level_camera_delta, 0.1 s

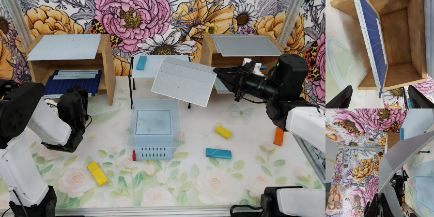R 166 351 561, -81 0 59, 1 100 1, 2. L -304 531 648, -26 17 95, 19 -96 22, 86. Camera 664, 1 66 75, 100 -2 0

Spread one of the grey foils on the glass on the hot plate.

R471531486500480501498 L472507496515496484500
